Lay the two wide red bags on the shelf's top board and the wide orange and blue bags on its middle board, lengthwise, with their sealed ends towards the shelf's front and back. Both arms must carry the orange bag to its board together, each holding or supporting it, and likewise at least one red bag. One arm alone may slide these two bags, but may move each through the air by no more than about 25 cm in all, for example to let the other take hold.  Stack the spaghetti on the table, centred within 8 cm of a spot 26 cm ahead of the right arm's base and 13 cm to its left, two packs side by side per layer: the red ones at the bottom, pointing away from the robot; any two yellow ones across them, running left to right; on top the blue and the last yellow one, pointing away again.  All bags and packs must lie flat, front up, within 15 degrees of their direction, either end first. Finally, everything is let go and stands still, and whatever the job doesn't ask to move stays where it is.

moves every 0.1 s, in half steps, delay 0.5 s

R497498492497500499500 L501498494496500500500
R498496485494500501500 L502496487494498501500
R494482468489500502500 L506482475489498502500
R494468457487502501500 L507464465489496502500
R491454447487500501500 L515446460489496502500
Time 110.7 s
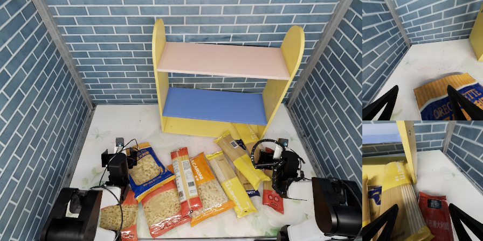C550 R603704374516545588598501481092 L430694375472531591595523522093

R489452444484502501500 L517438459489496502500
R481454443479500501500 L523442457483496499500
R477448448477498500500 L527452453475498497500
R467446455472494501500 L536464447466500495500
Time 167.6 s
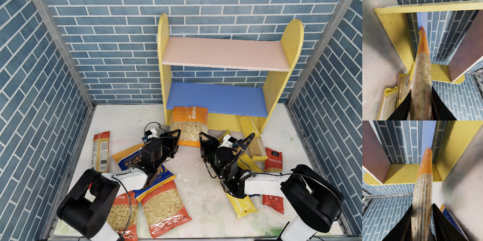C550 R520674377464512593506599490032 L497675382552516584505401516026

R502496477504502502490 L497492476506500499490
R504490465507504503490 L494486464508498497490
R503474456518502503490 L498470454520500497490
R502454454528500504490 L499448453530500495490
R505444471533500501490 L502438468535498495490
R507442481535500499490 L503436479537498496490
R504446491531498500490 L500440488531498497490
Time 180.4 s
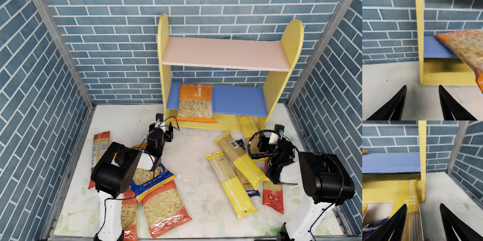C550 R602695394513521597599501487060 L479693411513518597599499487061

R506500536499500498492 L503506536499500503492
R509504549496498498500 L503508550
R509508560493498497500 L501508563
R510510562493498497500 L502506564498500501500
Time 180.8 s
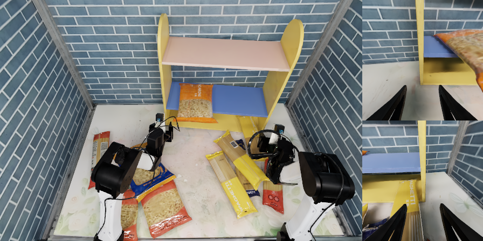C550 R602695394513521597599502487056 L479693411513519597599499487057

R506516555493498497500 L504506556498500501500
R502524546491498496500 L506506548500502500500
R499528533491498496500 L506508532
R499526524491498496500 L503508524
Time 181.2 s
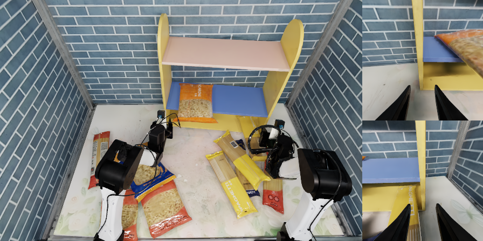C550 R603692401513517598599502486045 L480693418512518598599500487045

R497522511492498498460 L500506512498502501460
R496520505492498498460 L501502506500502500460
R496518500492498498476 L501502502500502500475
R499518498493500500489 L506502501500502500489
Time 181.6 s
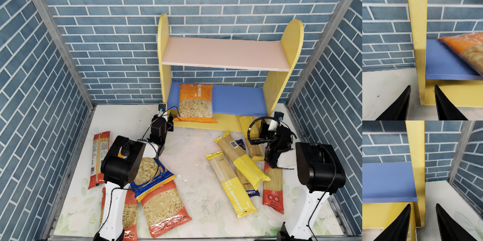C550 R605691411514515598599502486045 L480693427511517598599500489045

R499518498493500500489 L504502500500502500489
R499518498493500500489 L504502500500502500489
R499518498493500500490 L506502501
R499518498493500500490 L504502500
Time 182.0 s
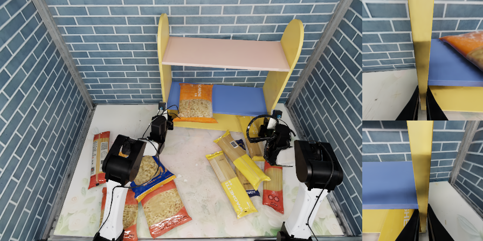C550 R605691413513516598599501487012 L480694429511517598599500489012

R497518499493498500490 L506500501
R497518499493498500490 L504502500
R497518499493498500490 L504502500
R499518498493500500490 L504502500
R499518498493500500490 L504502500
R499518498493500500490 L504502500
R499518498493500500490 L506502501
R499518498493500500490 L504502500
R498518497493500500490 L503500498
R496518493493500500490 L503500493
R495516484493500500490 L500498488
R492514476496500500490 L497498480503504501490
R488514465 L495496470
R486514455 L492496460
R485514446 L488496454
R485514441493500500490 L487496452
R483514442493500500490 L487498452
R483514442493502500490 L485498453
R482516445491500501490 L483498454
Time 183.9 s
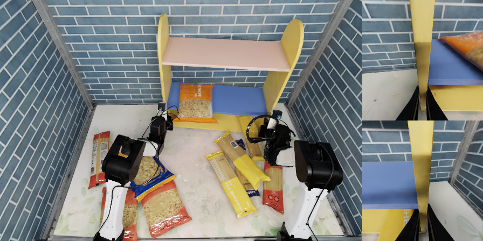C550 R605691413513515598599500487012 L480694429513516598599500487011

R482518448491500501490 L484500456495500503490
R483516454491500501490 L486500462
R485516460491500501490 L486500466495500503490
R486516466491500501490 L489500474
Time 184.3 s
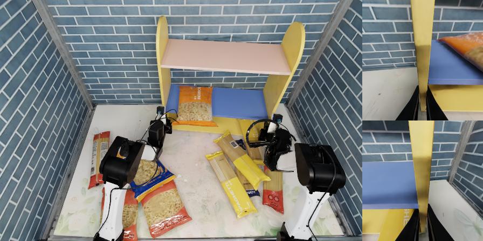C550 R603691407514515598599500486011 L479694424513515598599500487011

R488516472493500500490 L488500477
R489516474493500500490 L490500480
R489516474493500500490 L490500480
R489516474493500500490 L490500480
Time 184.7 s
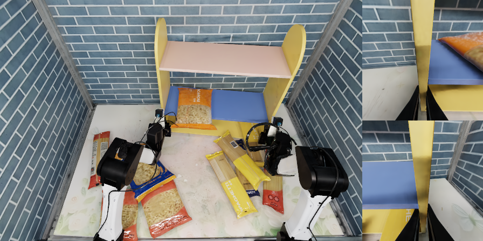C550 R602691403514516598599500486011 L478694420514515598599500486011

R489516474493500500490 L490500480
R489516474493500500490 L490500480
R489516474493500500490 L490500480
R486516473493500500490 L487500480
R485516472493500500490 L486500478
R482516471493500500490 L482500478
R478516469493500500490 L478498476
R474516469493500500490 L474500476
R469516470493498500490 L469500477
R469516472493498500490 L468500480
R470516474493498500490 L471500480
